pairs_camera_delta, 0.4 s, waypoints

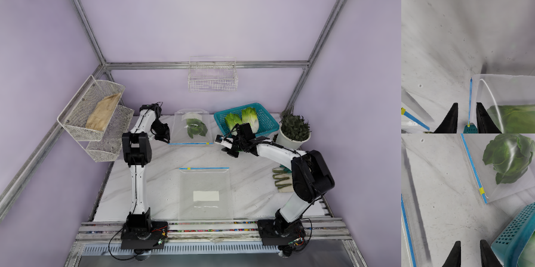R 128 77 925, -52 15 84, 29 -90 34, 21. L -195 40 1017, 31 63 72, -1 -75 66, 21. Camera 874, -1 -65 -76

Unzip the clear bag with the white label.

R: position x=-11 y=+14 z=+1 rotation rx=+0.6 ry=-2.5 rz=-2.5 grip=-1 | L: position x=-10 y=-6 z=+1 rotation rx=+0.5 ry=-1.4 rz=+0.7 grip=-1
